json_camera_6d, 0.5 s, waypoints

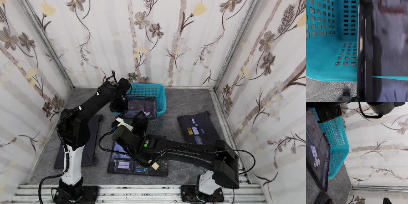R -59 76 719, 5 -59 81, 22 -78 -58, 54. L -188 58 924, -2 50 87, 100 -1 2, 2. Camera 885, 1 -64 -77
{"right": {"position": [-0.059, 0.076, 0.719], "rotation": [-0.975, -0.201, -0.090, 0.215, -0.784, -0.582], "gripper": 0.054}, "left": {"position": [-0.188, 0.058, 0.924], "rotation": [-0.019, -0.868, 0.495, 1.000, -0.009, 0.023], "gripper": 0.002}}

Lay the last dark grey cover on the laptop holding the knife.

{"right": {"position": [-0.112, 0.106, 0.738], "rotation": [-0.981, -0.189, -0.037, 0.182, -0.849, -0.495], "gripper": 0.055}, "left": {"position": [-0.187, 0.024, 0.863], "rotation": [-0.016, -0.875, 0.483, 1.000, -0.015, 0.006], "gripper": 0.000}}
